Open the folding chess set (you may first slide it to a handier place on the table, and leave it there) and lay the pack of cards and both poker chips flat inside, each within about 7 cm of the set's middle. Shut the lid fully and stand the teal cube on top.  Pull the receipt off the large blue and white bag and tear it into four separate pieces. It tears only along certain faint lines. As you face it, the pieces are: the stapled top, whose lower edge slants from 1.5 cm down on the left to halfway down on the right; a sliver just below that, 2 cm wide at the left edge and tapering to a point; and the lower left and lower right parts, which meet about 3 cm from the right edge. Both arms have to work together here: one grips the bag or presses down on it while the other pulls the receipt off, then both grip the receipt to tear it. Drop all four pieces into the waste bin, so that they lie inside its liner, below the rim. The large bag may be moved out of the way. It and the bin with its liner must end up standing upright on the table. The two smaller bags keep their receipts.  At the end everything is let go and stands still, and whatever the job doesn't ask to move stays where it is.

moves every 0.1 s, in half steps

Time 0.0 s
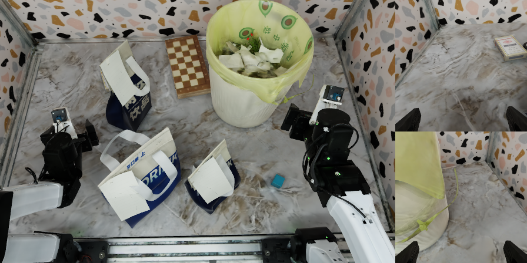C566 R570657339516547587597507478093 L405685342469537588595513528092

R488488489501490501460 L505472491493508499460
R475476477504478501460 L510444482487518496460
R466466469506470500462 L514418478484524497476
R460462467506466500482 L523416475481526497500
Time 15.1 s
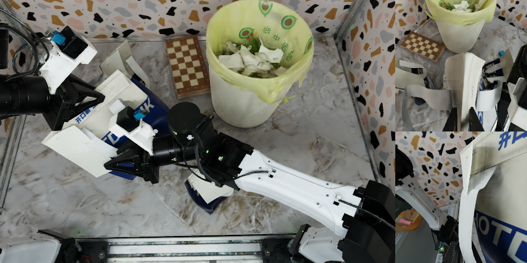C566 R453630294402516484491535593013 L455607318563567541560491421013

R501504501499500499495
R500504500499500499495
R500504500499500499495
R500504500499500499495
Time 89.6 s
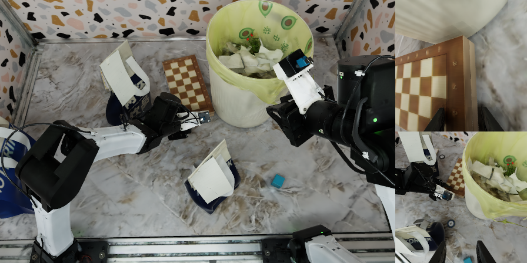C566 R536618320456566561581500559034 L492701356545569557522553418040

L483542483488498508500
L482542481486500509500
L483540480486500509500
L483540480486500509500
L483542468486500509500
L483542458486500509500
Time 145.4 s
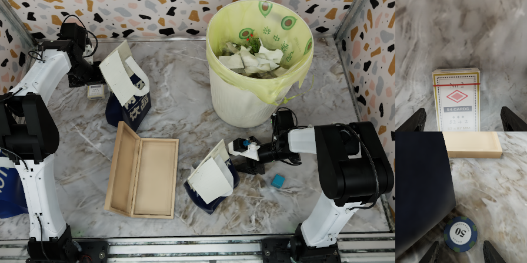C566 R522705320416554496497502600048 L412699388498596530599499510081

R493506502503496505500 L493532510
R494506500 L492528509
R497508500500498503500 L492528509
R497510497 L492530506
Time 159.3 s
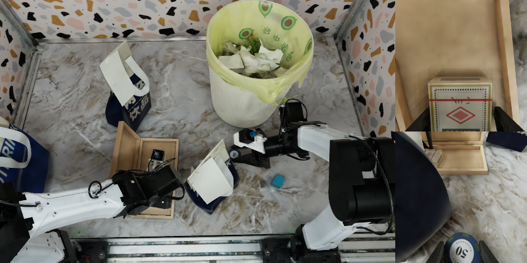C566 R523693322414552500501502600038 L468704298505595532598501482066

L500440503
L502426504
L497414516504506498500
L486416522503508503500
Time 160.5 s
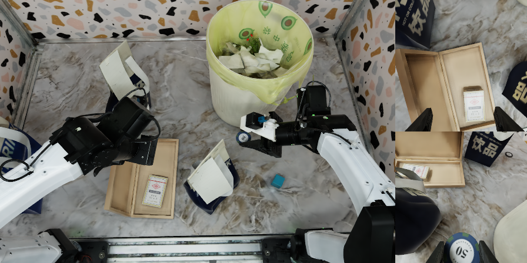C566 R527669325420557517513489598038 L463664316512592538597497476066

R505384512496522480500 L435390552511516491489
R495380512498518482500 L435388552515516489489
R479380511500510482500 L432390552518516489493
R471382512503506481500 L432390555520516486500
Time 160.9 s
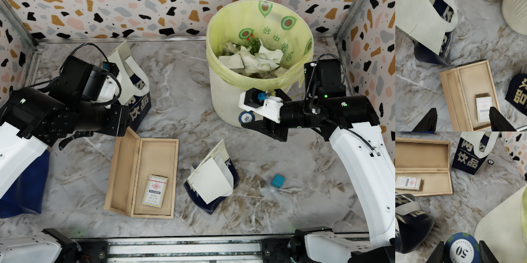C566 R525644328426562527520481596038 L450644329519587545596492475056

R451394510503496481500 L431394559525518487500
R436412515500490479500 L433404563525518487500
R431454514495484479500 L443426561522520490500
R434488511493482481500 L454442558521522492500
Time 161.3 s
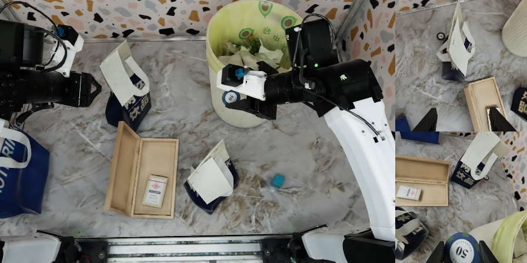C566 R513627330428565524509474596038 L437629340525580555596490472056

R439510505490480481500 L461450553519522493500
R455512505495484485500 L478462537518520495500
R455516505499482486500 L474464541520518496500
R452524503499478486500 L467464549521520495500
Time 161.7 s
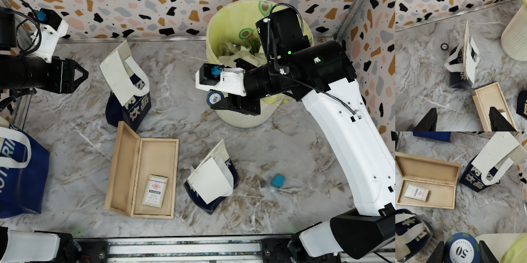C566 R505629329430570514498479598038 L431625346530576558593489466056

R439530502499472486500 L453458568525518493500
R452528506499478489500 L465466554522516496500
R456538501499478489500 L472476555522520496500
R454542497499476489500 L471478563525524496500
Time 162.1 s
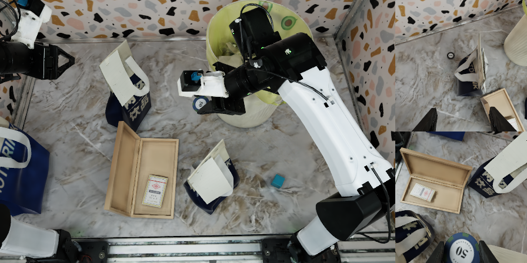C566 R498633328433574503485482597038 L423623354534572560592488462056

R442548496499472489500 L459476579529524494500
R452542500499476489500 L465480566527520497500
R456550498499476489500 L477492565525524496500
R456556495499474489500 L481500566525528496500
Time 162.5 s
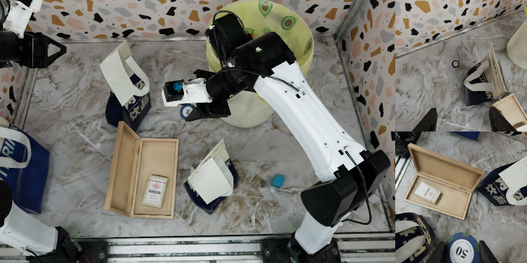C566 R491639327436576494473485595038 L417624362539569561589488456056

R448566489499470489500 L475506579528530496500
R457556494498476490500 L477506565524522497500
R461560492498478490500 L486516560523524499500
R461562492500476492500 L495518560524526497500
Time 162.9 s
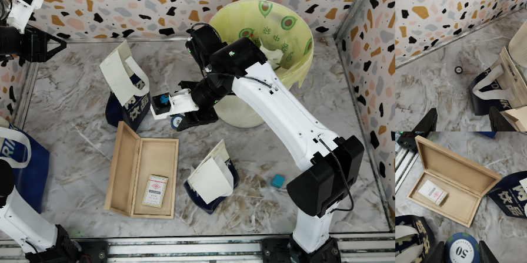C566 R484649325441579483460490591038 L414631373548565559583488446056

R455572487498472490500 L493528568525528496500
R463564491500478492500 L489522557521522497500
R465568491500478492500 L494532551518522498500
R468568490502478491500 L503532551521524497500
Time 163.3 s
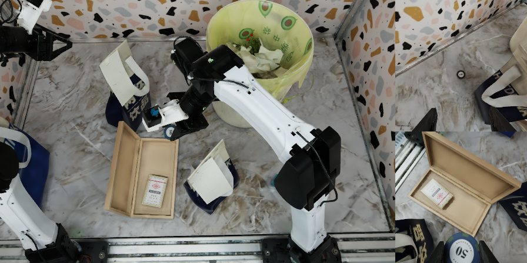C566 R479658322446580475450493586038 L413639380554563556578488438056

R464584486501474490500 L507540555522526496500
R470578489499478489500 L505532545520522496500
R472586489499478489500 L510538543517522496500
R475588489499478489500 L517538542518522498500
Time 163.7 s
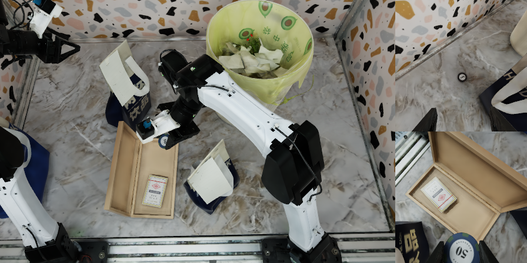C566 R475667319452582469441496581038 L414649386560561552572488432056

R472596483501476487500 L521546546518524498500
R478584486499480489500 L516540536517520496500
R482588484501480487500 L525546535515522498500
R484592485502478489500 L530548532517522496500
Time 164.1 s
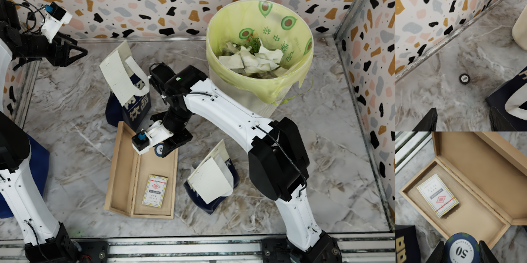C566 R471677317458583464434498575038 L415658391563560548567488427056

R481602483504476487500 L536558535518524498500
R485590484502480489500 L530546529515520498500
R494564489501486490500 L530552527513520498500
R500538497501492493500 L531556525513522498500
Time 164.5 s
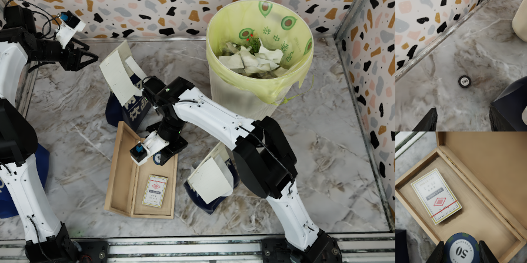C566 R469687315463585461428500569038 L420669394567560544561490421056

R500524500501496496500 L534564528515522498500
R500524500501496496500 L531548522515520498500
R500524500500496494500 L534550519515520498500
R501524499500496494500 L535556518515520498500
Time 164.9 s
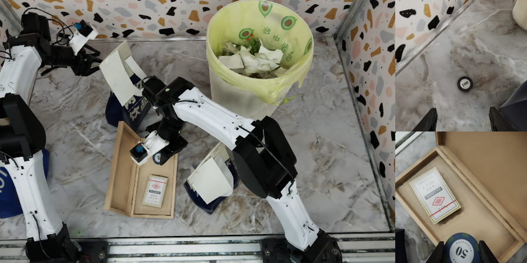C566 R469687315463585462427500569038 L424679397569560540555492417056

R501522499500498494500 L536564519514520499500
R500514497 L532556515513518498500
R500504497 L528548514514516499500
L524534516517514499500
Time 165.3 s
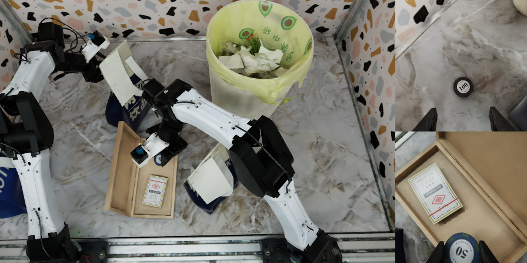C566 R470690315466586461427501568038 L428689398571561536549493413056

L521528516517512499500
L519532512513512498500
L517534508510512498500
L514532505508510497500
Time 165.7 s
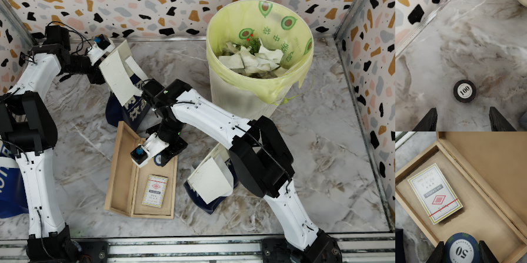C566 R470690315466586461427501568038 L431694399572561535546496411056

L513522506510508498500
L513514509511508497500
L513516506510508498500
L513524504507508498500
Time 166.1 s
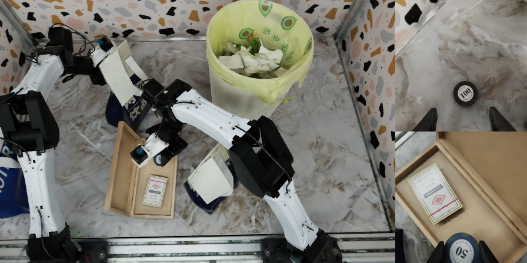C566 R470690315466586462427501568038 L432695399572560535545498411056

L510522504505508497500
L507516504505506497500
L504510504505506497500
L504502504507504495500
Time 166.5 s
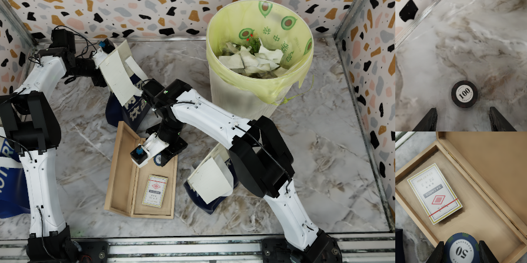C566 R470690315466586462427501568038 L432698399572561534544498410056

L504500504508504497500
L506502503505504497500
L506504500504504496500
L505504497
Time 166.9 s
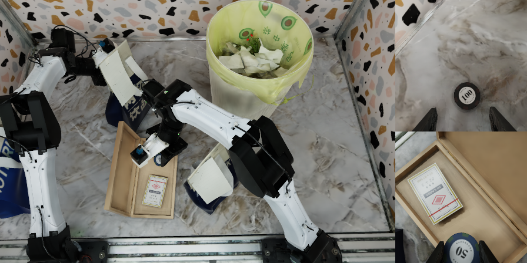C566 R470690315466586461427501568038 L432697400572559535543501410056

L505506497
L503508497
L501508496
L500506497
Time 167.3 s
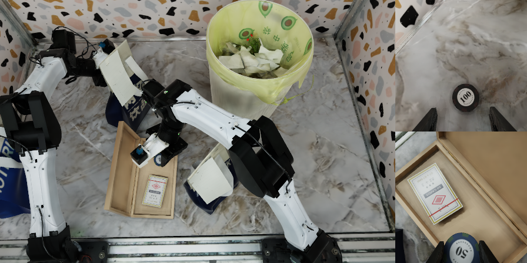C566 R470690315466586461427501568038 L433698400574558534542500409056

hold
hold
hold
R499518499 L513506506
R497536495 L526514510
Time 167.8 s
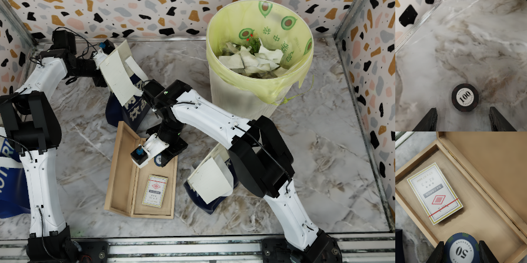C566 R470691315466586461427502568038 L434698400574558534542500409056

R495550493 L539520513
R490550496 L543524515
R487536502 L531516514
R490532505 L511516515
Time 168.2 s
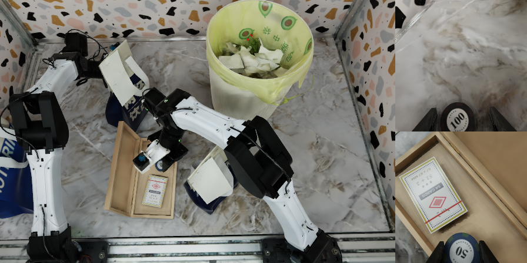C566 R470697313466586461426502567038 L440702400575558532539500408056

R493532505 L497518516500494503500
R496534502 L492520512499494504500
R496536502 L489518509497494506500
R497528500 L488508511499494504500
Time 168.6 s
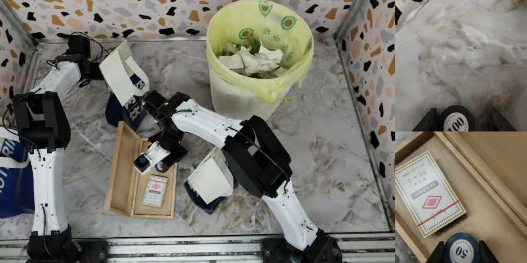C566 R469700313465586462426500568038 L442705401576557531539499408056

R497520500 L488510508497492506500
R499514501 L486516506496492507500
R499512501 L486522504493492507500
R500512500 L486526501493492507500
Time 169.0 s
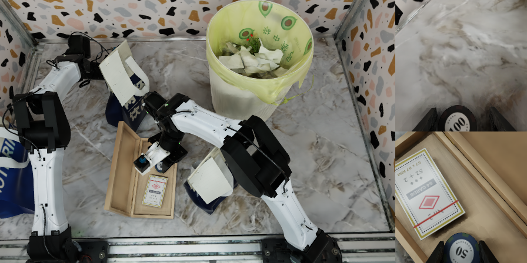C566 R469702314465586462426500568038 L441705401575558532539500408056

R500510500497502497514 L486526501493492507500
R500506500499502499511 L486526501493492507500
R499500501500500500506 L486526498492492506500
R499498501 L486526498491492508500
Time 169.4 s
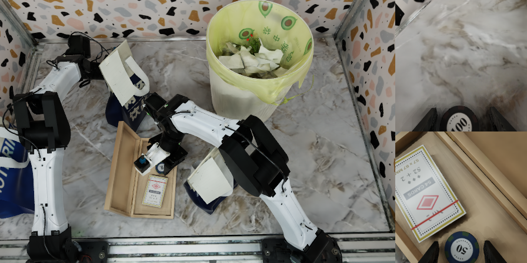C566 R469703313466586461427502568050 L441705402575557533540501408056

L490524496491494508500
L490526496491494508500
L490524496491494508500
L490522496490494505500
L490522496492494506500
L491522498492496506500
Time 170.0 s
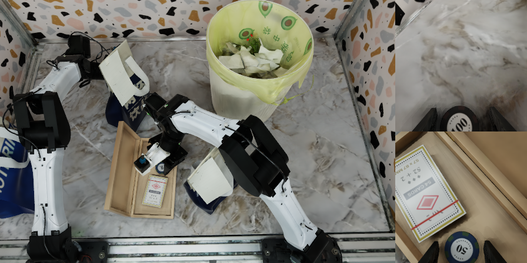C566 R469703313466586461427502568050 L441705402575557533540500408056

L491522495492496506500
L493522496492496506500
L493522496493496505500
L493522496493496505500
R497468500 L490520496495496506500
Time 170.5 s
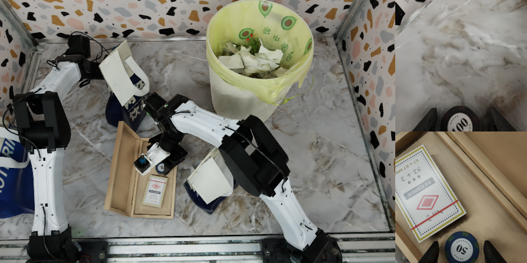C566 R469703314466586461427502568050 L441705402575557533540500408056

R499438501 L487522494495496506500
R500426500 L485522492495496506500
R506410500499506499500 L483522492495496506500
R513400498499510499500 L481520491493496507500
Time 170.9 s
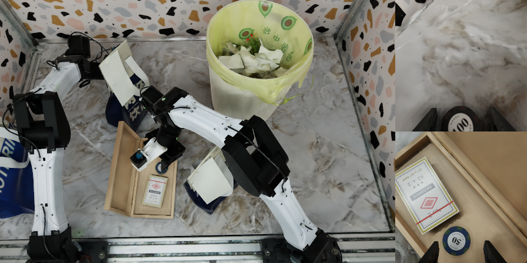C566 R468696315466586461427502569050 L441705402575557533540501408056

R513388501500514500500 L480520490495496509500
R517376508501518501500 L477520490495496509495
R520374510503524503500 L475520491496496510495
R526378513501528501500 L474518490496496510500
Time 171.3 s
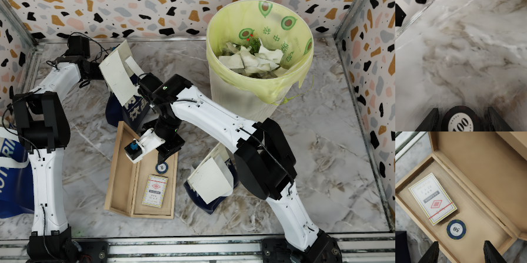C566 R468681316462586465432500573050 L441705402576556533540501408052

R526408510500522500500 L474518490496496510500
R528410511501522501500 L474518490496496510500
R532408507501524501500 L474518490495496512500
R536394508503528503500 L474520490495496512500
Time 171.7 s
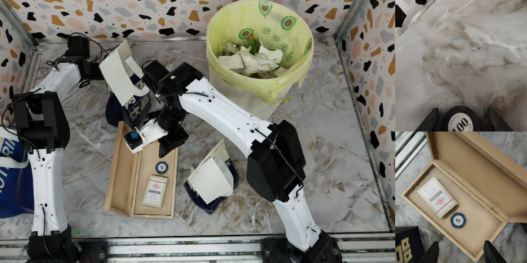C566 R471671317459585468439501580050 L441705402576556534540501408052

R530404508504522504500 L474520490493496510500
R534402507506524505509 L474520490495496512500
R541404505504524504509 L474518490495496512500
R548400503504528504505 L474520490493496510500
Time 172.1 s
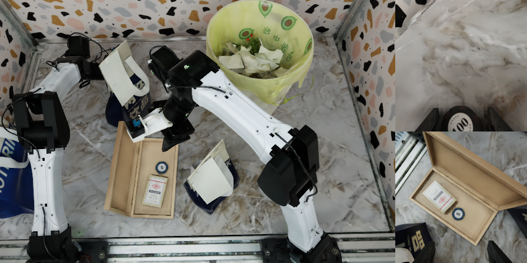C566 R474659319454585474448498585058 L441705402576556534540501408052

R540416503506522505500 L474520490495496512500
R545414500506524505500 L475520491495496512500
R552414498506526505500 L474520490495496512500
R561408498506530505500 L474520490495496512500
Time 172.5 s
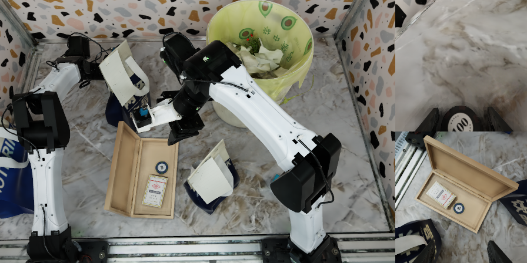C566 R480649319450584480457496590058 L441705402576556534540501408052

R549424499506524505500 L474520490495496512500
R556430494506524505500 L474520490495496512500
R563436492506526503500 L474520490495496512500
R576432490506530503500 L474520490495496512500
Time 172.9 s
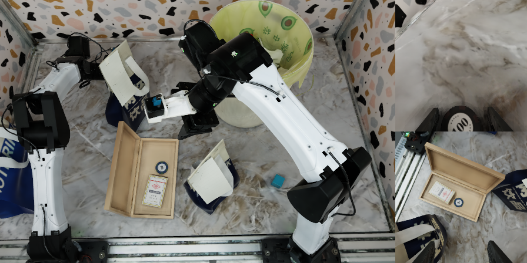C566 R487639319446583488467493594058 L441705402576556534540501408052

R562446491504524501500 L474520490495496512500
R566454486503524500500 L474520490495496512500
R574466483501528499500 L474520490495496512500
R588468482503532497500 L474520490495496512500
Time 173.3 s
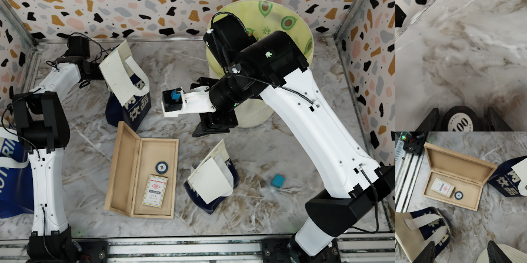C566 R497633317444583495479492597058 L441705402576556534540501408052

R571468486504526498500 L474520490495496512500
R571476483507526498500 L474520490495496512500
R575494482504528496500 L474520490495496512500
R591504479502534491500 L474518490495496512500
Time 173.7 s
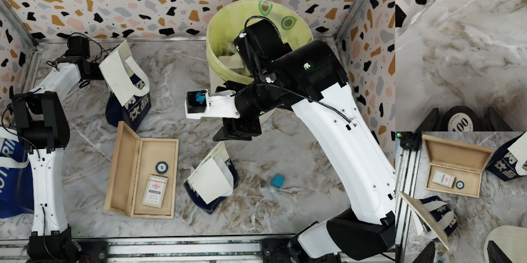C566 R508630314446584502491492599058 L441705402576556534540501408052

R569494492507528495500 L474518490495496512500
R566504489507526495500 L474520490495496512500
R569522486502528491500 L474520490495496512500
R581536484502532489500 L475518491495496512500
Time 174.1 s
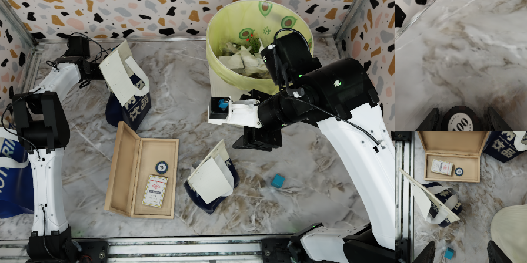C566 R519633310450586508503493600058 L441705402576556534540501408052

R561518495507526493500 L474520490495496512500
R556524497508524491500 L474520490495496512500
R555536498505524488500 L474520490495496512500
R568556493502528486500 L474518490495496512500
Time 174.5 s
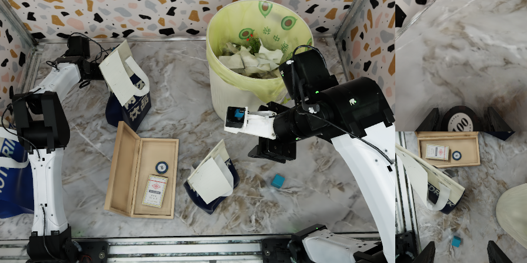C566 R528639308457589512514494599058 L441705402576556534540501408052

R551536500505522488500 L474520490495496512500
R547536502507520490500 L474518490495496512500
R547544504505522488500 L474520490495496512500
R559564499501526484500 L474520490495496512500
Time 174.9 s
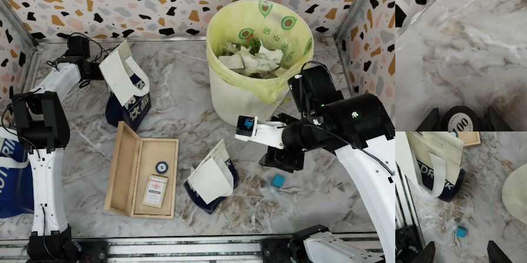C566 R536647306464592512523496597058 L441705402576556534540501408052

R546544503504520487500 L474520490495496512500
R541544505504518487500 L474520490495496512500
R543552506504518487500 L474518490495496512500
R552570501499522483500 L474520490495496512500
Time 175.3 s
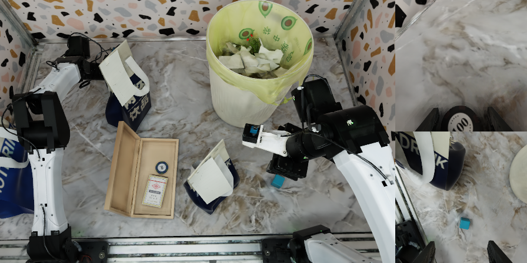C566 R542657304471595511530498595058 L441705402576556534540501408052

R540550503502518486500 L475520491495496512500
R537548506502516486500 L474520490495496512500
R539556508503518484500 L474520490495496512500
R548574503498520482500 L474520490495496512500
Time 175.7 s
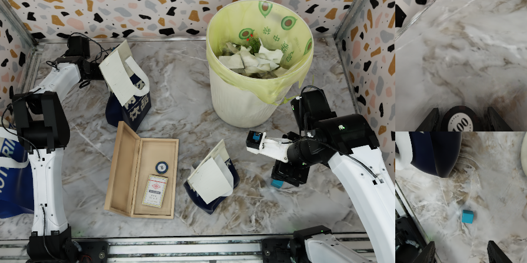C566 R547667303479598507537501593058 L441705402576556534540501408052

R537552504501516484500 L474520490495496512500
R536552508501516484500 L474518490495496512500
R536560511499516483500 L474520490495496512500
R541576505495518482500 L474520490495496512500
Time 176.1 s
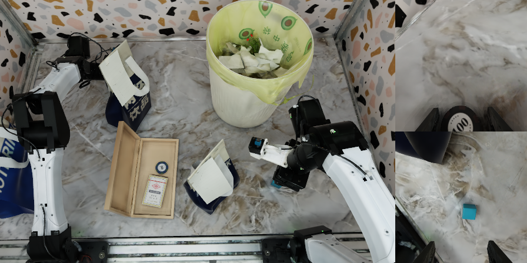C566 R552676302487599504542502591058 L441705402576556534540501408052

R534560507496516483500 L474518490495496512500
R529548513501514484500 L474520490495496512500
R524542516502512486500 L474520490495496512500
R523544510499512486500 L474520490495496512500
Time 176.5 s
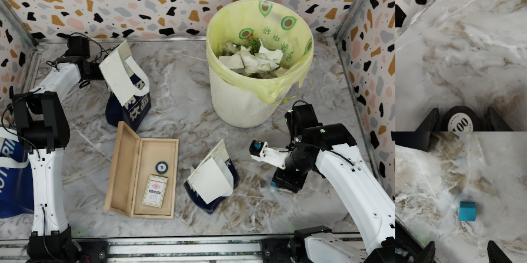C566 R555684303492600501546503589058 L441705402576556534540501408052

R522540509501510487500 L474520490495496512500
R520532507502510489500 L474520490495496512500
R517526508502508491500 L474520490495496512500
R516522506502508491500 L474520490495496512500
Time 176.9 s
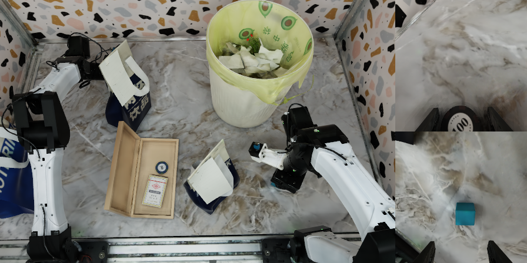C566 R556689303497600499549503587058 L441705402576556534540501408052

R516522503500508492500 L475520491495496512500
R516522501500508492500 L474520490495496512500
R516522501500508492500 L474518490495496512500
R514518499501506493500 L474520490495496512500
